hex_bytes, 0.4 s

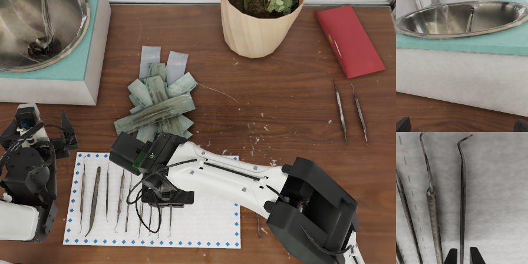R -48 821 197, 1 100 -1, 100 -1 -3, 14. L -331 753 354, -23 21 95, 97 10 21, 92. Camera 850, 1 92 40, 100 -1 0

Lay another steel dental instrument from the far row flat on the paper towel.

91F9F26E88138087F6DC2800800800800800800000
